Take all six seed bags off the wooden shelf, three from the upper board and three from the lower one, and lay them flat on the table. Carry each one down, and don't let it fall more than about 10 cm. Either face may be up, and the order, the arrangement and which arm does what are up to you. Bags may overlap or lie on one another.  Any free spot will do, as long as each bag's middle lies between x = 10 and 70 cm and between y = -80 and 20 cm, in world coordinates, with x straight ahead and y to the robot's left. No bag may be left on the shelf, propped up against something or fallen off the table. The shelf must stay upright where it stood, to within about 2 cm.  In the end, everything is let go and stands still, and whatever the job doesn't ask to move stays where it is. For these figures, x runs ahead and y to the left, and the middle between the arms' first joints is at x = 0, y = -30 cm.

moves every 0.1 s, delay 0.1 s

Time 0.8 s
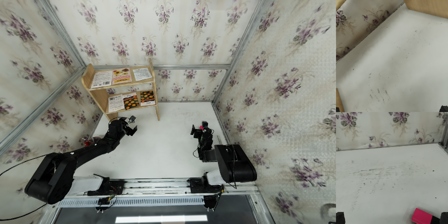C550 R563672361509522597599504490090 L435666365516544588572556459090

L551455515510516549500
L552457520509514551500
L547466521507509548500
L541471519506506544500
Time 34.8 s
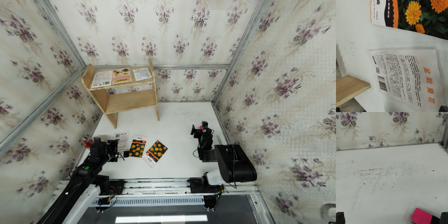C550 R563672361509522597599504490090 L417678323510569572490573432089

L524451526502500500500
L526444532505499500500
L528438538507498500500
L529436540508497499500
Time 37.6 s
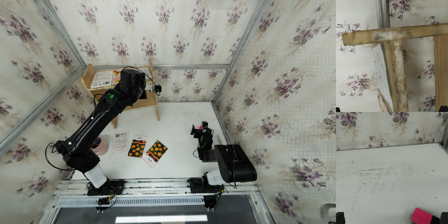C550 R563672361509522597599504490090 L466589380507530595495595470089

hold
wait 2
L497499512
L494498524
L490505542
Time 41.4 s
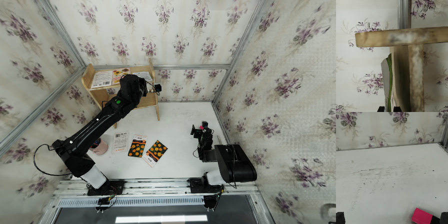C550 R563672361509522597599504490090 L466588386507511599496599489005

hold
L500497495500502499496
L499494489
L497486472500507499496
L495478456500512499496
L498478438499518500496
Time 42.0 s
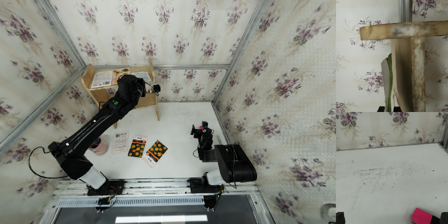C550 R563672361509522597599504490090 L464586382508510599496599490005

L503480428497522501496
L510500433493524503496
L515519443490524505496
L519552454483524509496
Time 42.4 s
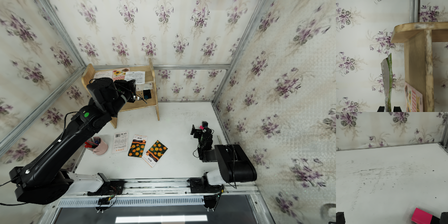C550 R563672361509522597599504490090 L461575360526507596498600494005

L522573460478524511496
L522585462477524512496
L521587462477523512496
L520586462480522510496
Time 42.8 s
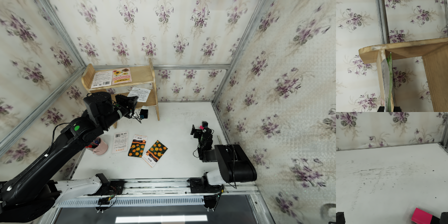C550 R563672361509522597599504490090 L464593347543526586486597479005

L519582463483521509496
L518581464487520508496
L518576466490519506496
L518572467494518503496
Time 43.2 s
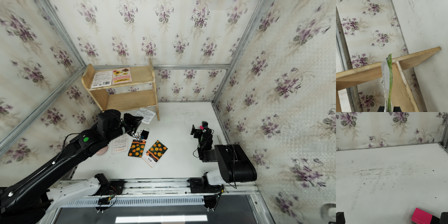C550 R563672361509522597599504490090 L467621336553546571470589465005

L518568468496517501496
L518565469498516500496
L518563470500515499496
L518561470501514497496
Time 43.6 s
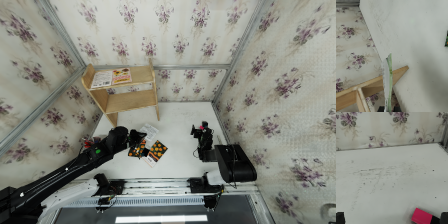C550 R563672361509522597599504490090 L469648325560554559460584464005

L517561470502514496496
L515554473502512495496
L515547475503511494496
L514535479503510494496
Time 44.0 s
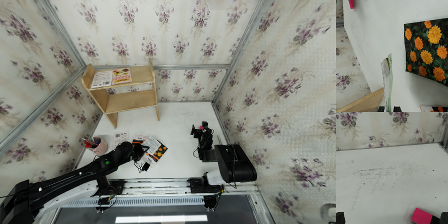C550 R563672361509522597599504490090 L471672314566556551455583468005

L513528482502508495496
L511515489502506495496
L510508492502505495496
L507503497501503496540
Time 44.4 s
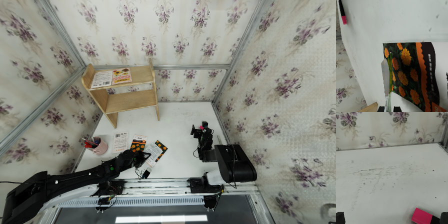C550 R563672361509522597599504490090 L472682308570554547454584472005

L505503497500502498540
L504503497499502499540
L503505496498502500540
L501508496498502501540
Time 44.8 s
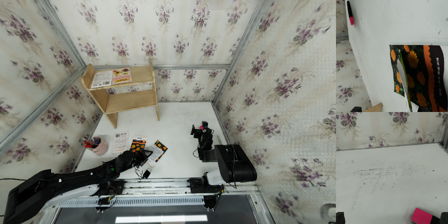C550 R563672361509522597599504490090 L474681309573549548458587475059

L501509495497502502521
L501509495497502502500
L501507495497502502500
L501505496
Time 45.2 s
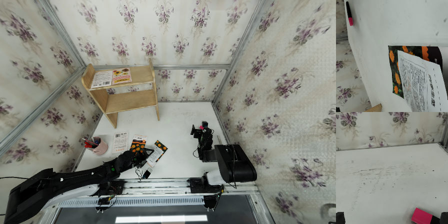C550 R563672361509522597599504490090 L474682309573550547457587475089

L500503497
L500503498
L499502499
L499502499
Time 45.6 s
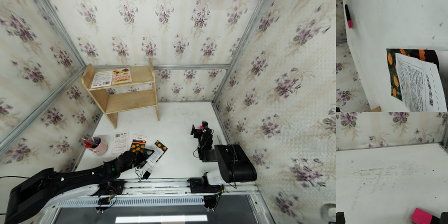C550 R563672361509522597599504490090 L474683308573551546456586474089

hold
hold
hold
hold
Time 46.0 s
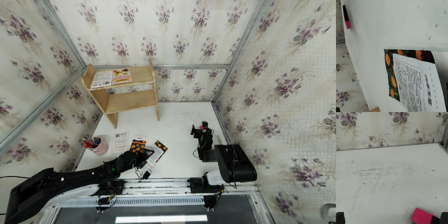C550 R563672361509522597599504490090 L474683307573552545455586474089

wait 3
L499499500500499501500
L496500499498499503500
L494499498497499505500
L491498496496499507500
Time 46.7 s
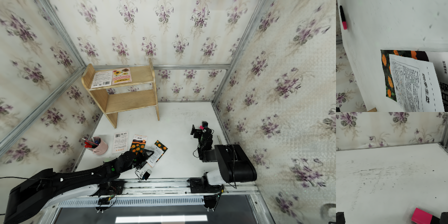C550 R563672361509522597599504490090 L473684307572554544454584472089

L488498494495500509500
L481499490493499512500
L474501486491499515500
L471495491490496515500
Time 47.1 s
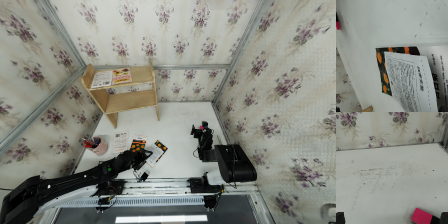C550 R563672361509522597599504490090 L470682304568560542449580469089

L469489498490493515500
L468476512491487513500
L467464524493482510500
L468452534496478506500
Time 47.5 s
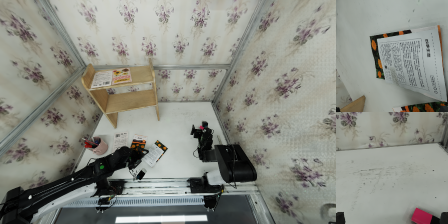C550 R563672361509522597599504490090 L463674306559569542444572460089

L470447539498477504500
L471447542499477503500
L473446544500477501500
L474446545502477500500
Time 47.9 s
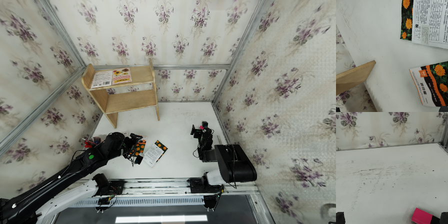C550 R563672361509522597599504490090 L457654319549568555456573448089

L475445545503478500500
L475441546506479499500
L475439547507479498500
L474440548508480498500
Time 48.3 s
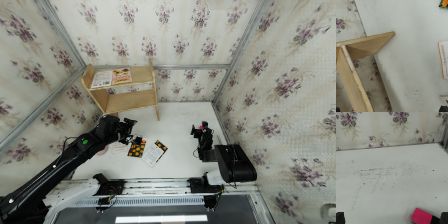C550 R563672361509522597599504490090 L451635335537564567470577444089

L474440548508481499500
L474440549509481499500
L474439548510482499500
L473440548511482499500
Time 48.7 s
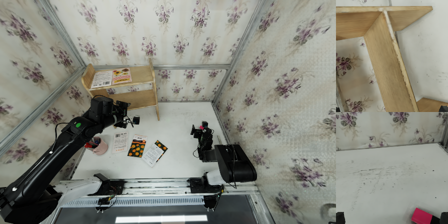C550 R563672361509522597599504490090 L445615351526556579483583447089

L472440548512483499500
L474447543511484500500
L476455537510486500500
L481469526507489501500
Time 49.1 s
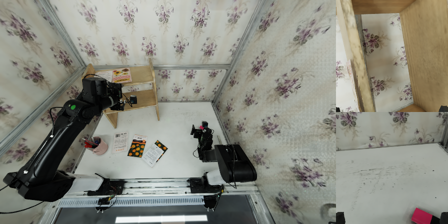C550 R563672361509522597599504490090 L440595366515544588492590457089

L483479519505491501500
L487490511502494501500
L490496507501495501500
L491499505501496501500
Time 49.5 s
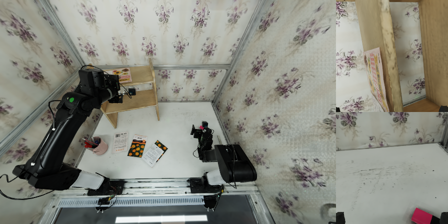C550 R563672361509522597599504490090 L437589371511539591495592461089

L492499505501496501500
L493498505501497501500
L493498505501497501500
L494498504501497501500
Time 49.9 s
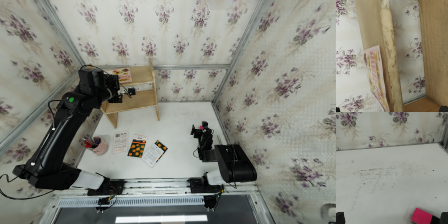C550 R563672361509522597599504490090 L436589371509540591495592461089

L496498503
L498497502
L499496501
L500497501
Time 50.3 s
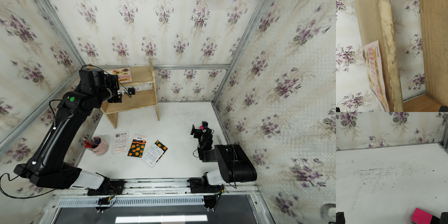C550 R563672361509522597599504490090 L435589372507540592495592461089

L501498501
hold
hold
L498498511
L496497522
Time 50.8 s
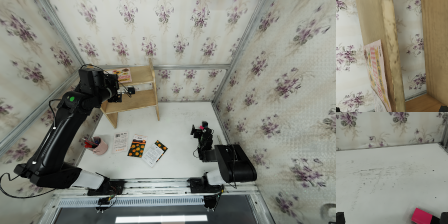C550 R563672361509522597599504490090 L435588372506539592496592461089

L492504538
L492514547
L495530543498504501500
L499538537499505501500
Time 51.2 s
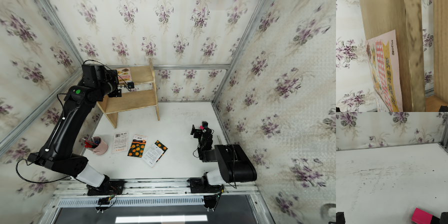C550 R563672361509522597599504490090 L430590384503539592497592461089

L504546520500505500500
L507550510501505500500
L508536497503505499500
L508534487499504500500
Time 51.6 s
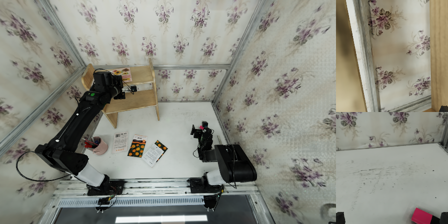C550 R563672361509522597599504490090 L429602393503536593497593464090

L512534476494504501500
L515533466491504502500
L515531459488503502500
L516530457487503502500
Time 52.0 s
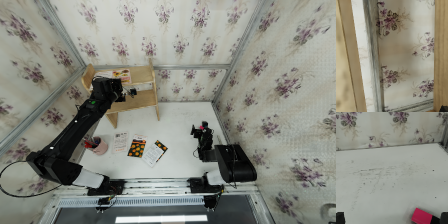C550 R563672361509522597599504490090 L430602387505529596498596471090

L512519469489502502500
L507508480490501502500
L503489490496500502500
L502471495501500501500
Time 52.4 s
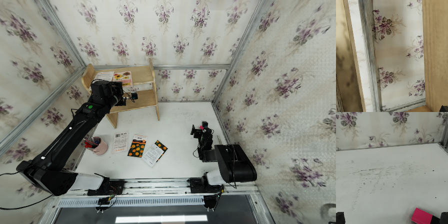C550 R563672361509522597599504490090 L433602380506532595497595468090

L503459500508501500480
L504455503512501500480
L506476499514501501460
L508492496516501501460
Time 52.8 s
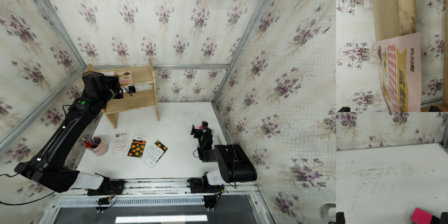C550 R563672361509522597599504490090 L433588380506522597498597478064

L507502494512501501460
L505494493509501501463
L502482494508501500475
L501480494508501499493
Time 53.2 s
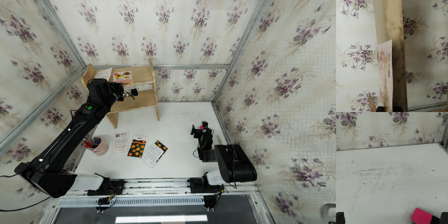C550 R563672361509522597599504490090 L435591381506515599497599486006

L501495494502501501495
L502497494
L501497494
L501498495
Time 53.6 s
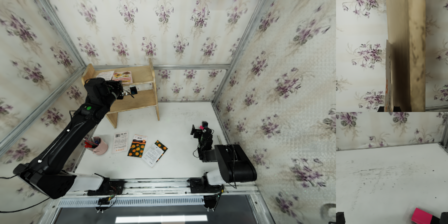C550 R563672361509522597599504490090 L435588380507511599497599489005

L501498496
L501500499
L502501500
L502502500
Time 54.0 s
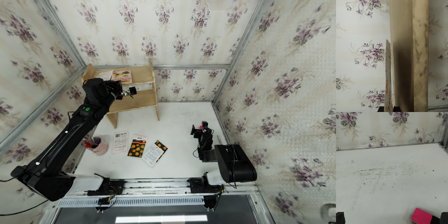C550 R563672361509522597599504490090 L435587379507510599497599490005

L501502500
hold
hold
hold
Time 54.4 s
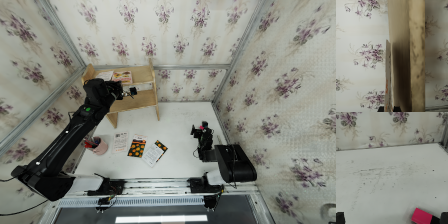C550 R563672361509522597599504490090 L435588379507510599497599490005

hold
L501497494499501500496
L502494487499503500496
L505487467499507500496
L508481450499510500496
L513480431499515500496
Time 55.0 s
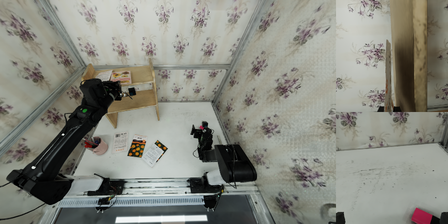C550 R563672361509522597599504490090 L435585374509509599497600491005

L515484423498518501496
L516501427495519502496
L517515434493519504496
L517540450488517506496
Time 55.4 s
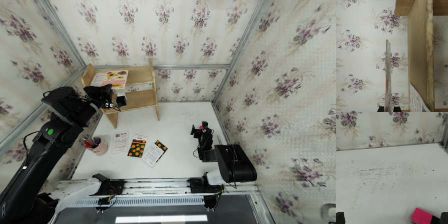C550 R563672361509522597599504490090 L437574349525502597498600498005

L516556461484516507496
L514576473479514509496
L513588479477513510496
L512596483477511510496
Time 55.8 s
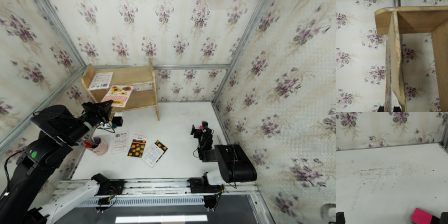C550 R563672361509522597599504490090 L440587335537514592493599488005

L511597485479510509496
L510593487482509508496
L509589489484508507496
L509584490488508506496
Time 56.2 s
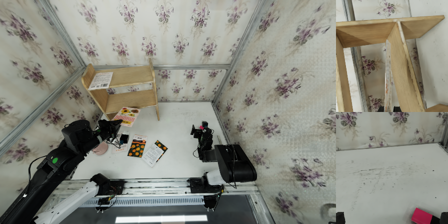C550 R563672361509522597599504490090 L441618330541537583482593468005

L510580491491507504496
L510577491493507503496
L510574492495506502496
L509568493497505501496
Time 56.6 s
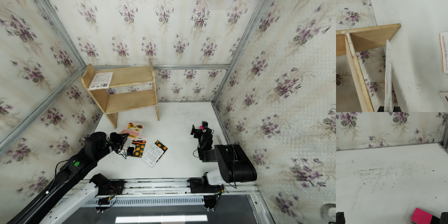C550 R563672361509522597599504490090 L442648326542550575474586457005

L508563493498505500496
L507550496500504499496
L506539498501503499496
L507522499502503498496
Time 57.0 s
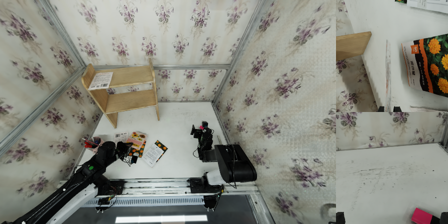C550 R563672361509522597599504490090 L443671322543555571470583454005

L507512500502502498496
L505506501501502499540
L503505501500501499540
L501505501499500500540
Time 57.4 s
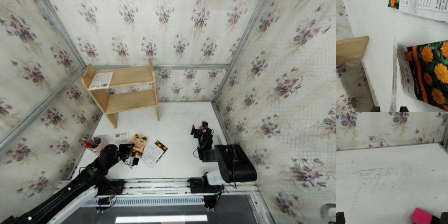C550 R563672361509522597599504490090 L444675322546552572470585457030

L501506499498500500540
L501506499498501501540
L500507499497500501521
L500507498497500501500
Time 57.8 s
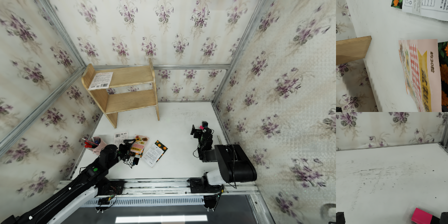C550 R563672361509522597599504490090 L444675322546551572471586458087

L500506498
L500504498
L500503499
L500503499
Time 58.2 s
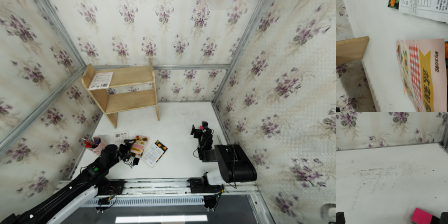C550 R563672361509522597599504490090 L444676322546552572470585457089

L500502499
hold
hold
hold
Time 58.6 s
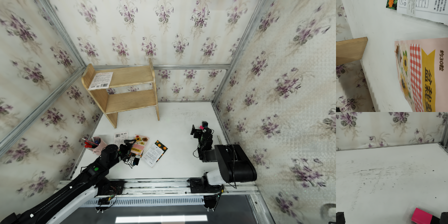C550 R563672361509522597599504490090 L445676322546553571470585456089

hold
L498502498499500501500
L497503496498500501500
L494506491496500503500
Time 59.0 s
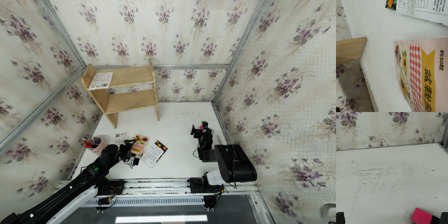C550 R563672361509522597599504490090 L444677322546554571470584455089

L491509487494500504500
L486514479491500506500
L482519472488501508500
L480515473487499508500
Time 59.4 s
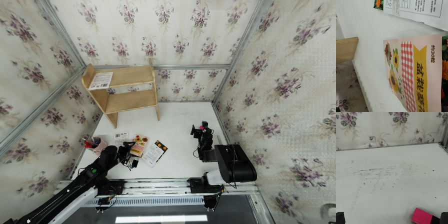C550 R563672361509522597599504490090 L442679318544559568467581451089

L480510475486499509500
L479492487488495507500
L478472498493492504500
L479454510498489502500
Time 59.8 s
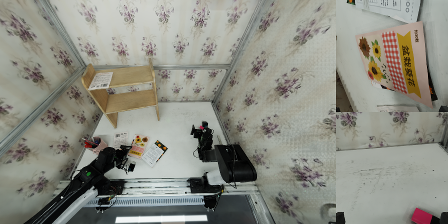C550 R563672361509522597599504490090 L436680312537569563465573441089

L480448517499488501500
L481441524501488500500
L479436530503486499500
L480431533505487499500
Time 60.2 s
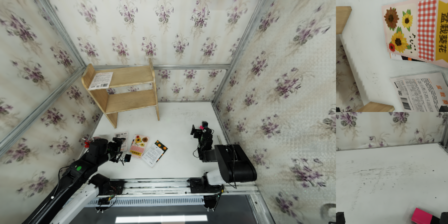C550 R563672361509522597599504490090 L429663319527568568475573437089

L480430534507488499500
L479429535507488499500
L478430535508488499500
L477429535509488499500
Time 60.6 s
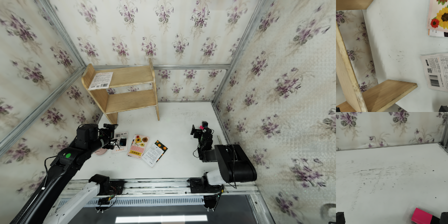C550 R563672361509522597599504490090 L424640331518562576485578440089

L476430535510488499500
L475430535510489499500
L475430536510489499500
L475428535511489500500
